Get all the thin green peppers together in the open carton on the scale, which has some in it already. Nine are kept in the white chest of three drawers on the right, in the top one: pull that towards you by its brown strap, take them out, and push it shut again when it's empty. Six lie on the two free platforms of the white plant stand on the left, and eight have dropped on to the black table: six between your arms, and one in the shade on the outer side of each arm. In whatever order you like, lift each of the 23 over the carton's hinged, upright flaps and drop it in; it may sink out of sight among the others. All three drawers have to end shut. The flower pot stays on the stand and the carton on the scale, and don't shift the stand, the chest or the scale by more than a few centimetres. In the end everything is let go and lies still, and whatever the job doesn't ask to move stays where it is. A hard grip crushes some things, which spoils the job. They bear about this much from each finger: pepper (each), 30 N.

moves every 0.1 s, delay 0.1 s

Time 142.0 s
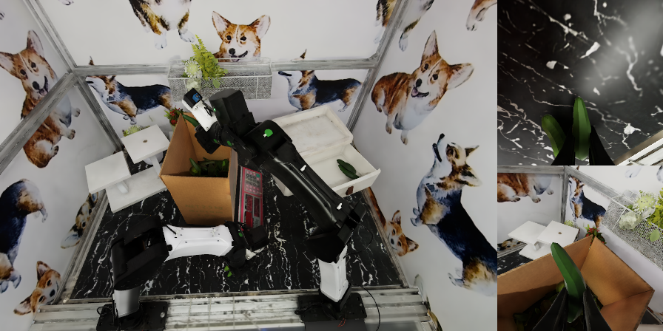C549 R463603378434539564562480576017 L487711317499600500561500421015

R502496498500500500523 L496490499500501501500
R501496498500500500523 L492478497500503502500
R516502499490507505514 L491455498501504499500
R531509500480514509500 L491433499502504495500
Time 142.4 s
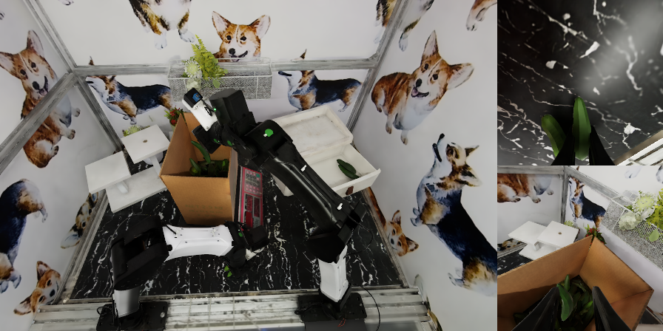C549 R463603378434539564562480576039 L486711317498600499561500420015

R554514503470525514500 L496407503506504487500
R571518506464533518500 L501392507509504481500
R583524509462540520500 L500390507512503478500
R585530508461544520500 L496394506512503478500
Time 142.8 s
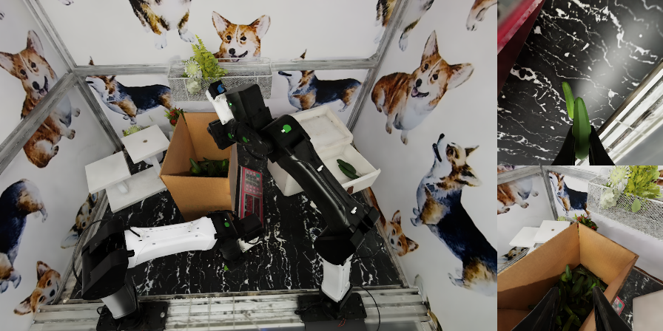C549 R477602379443546568578505562039 L486689318510599505558498419015

R584538507462546519500 L492397506513501476500
R582544507463548518500 L491396507514500475500
R582549505465550516495 L490394507516498472500
R582551503467551515495 L489392507516496470500
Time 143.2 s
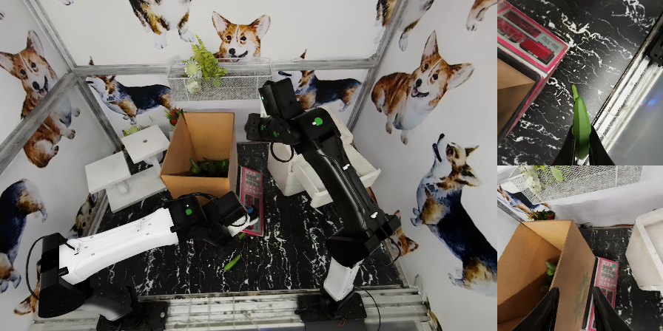C549 R503609382464561571592535516038 L485661321532593518557496418015

R581551501470552514494 L486392509516492468500
R580550500473554513494 L484391512514488466500
R579548498476555512494 L481391517512482464500
R578548497478556511495 L480390522511478461500
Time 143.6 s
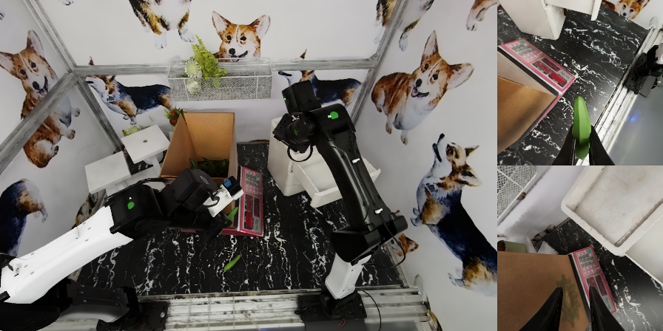C549 R530621385493577563577545454029 L482630326555575536564490424015

R578551497480557510500 L477391529510473459500
R577554498481558509500 L474392535510471458500
R576557498482559508500 L468399545513469463500
R576557498484559507500 L464407552515468468500
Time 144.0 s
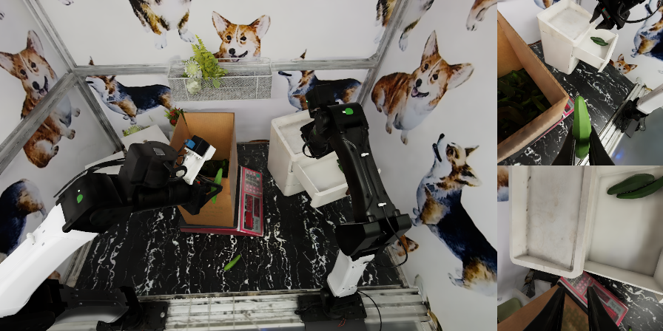C549 R550630386512585551540543419027 L477609336562556555576475439015

R575556495486558506500 L463438559515471484500
R574553493488557504500 L463468564513473498500
R566549491489550503500 L468496553507480509500
R559545489490544501500 L472509540504487514500
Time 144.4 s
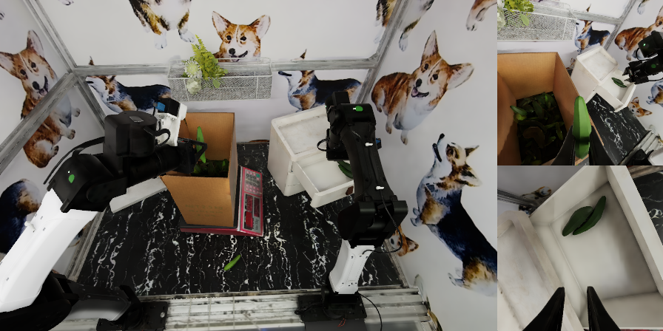C549 R574644388530591529481536408027 L466600360544546577590473465015

R545538488490532500500 L478503522504493511500
R534533488490523500500 L481496512504495507500
R521525489490514499500 L487487502505497502500
R513522490490508499500 L490483498506498500500
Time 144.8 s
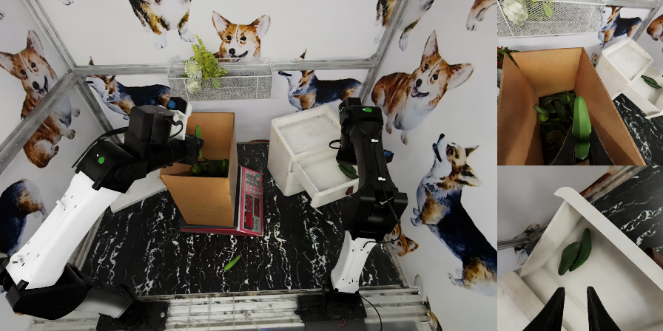C549 R584649388534592520460534415027 L462607368534553578594483471015

R509519490490505499500 L492480495506499499500
R508518490490504499500 L492479495506499498500
R508518490490504499500 L492479494506499498500
R508518490490504499500 L492479494506499497500
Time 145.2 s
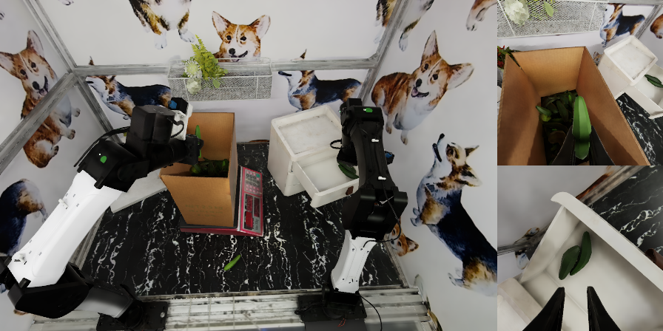C549 R585650388535592519457534416027 L462608368533553578594484471015

R507516491491503499500 L492479494506499497500
R505511493494502500500 L493480494505499497500
R502504495497501500500 L494482495505499497500
R500500498 L497487497503500498500
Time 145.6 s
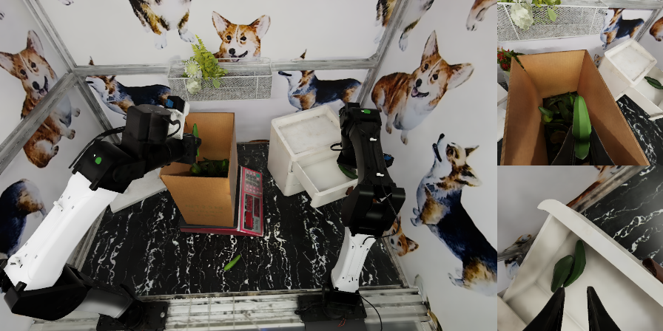C549 R587655386536592512455528415027 L461605367532551580595484472015

R500499499 L499496499
L502501502
L503504502
L503504502
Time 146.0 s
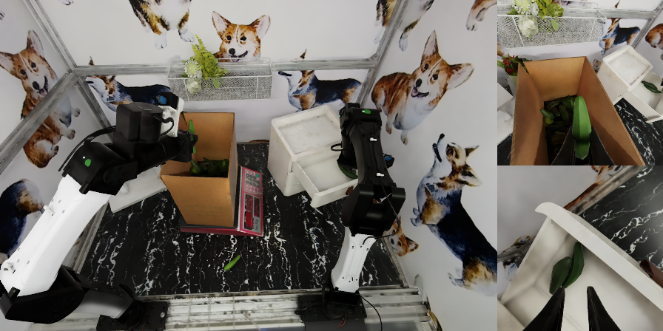C549 R587655386536593511455528415027 L460601366533548581594484472015

L503504502
L503504502
L503504502
L502503502
L502503501
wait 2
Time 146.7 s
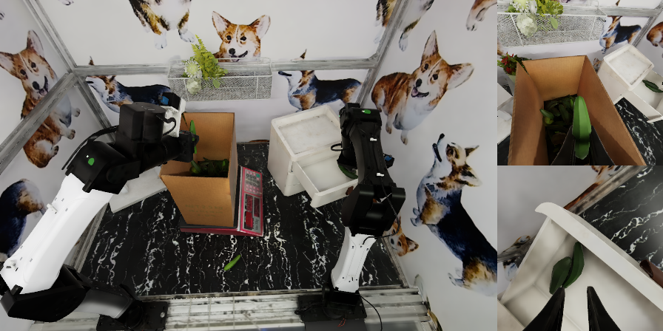C549 R587655386536593511455528415027 L460602367533549581595484472015

hold
R501507501495499502500 L500500499500500500526
R502515501490499504500 L500500500500500500526
R506526506491499504500 L502501487501505503515
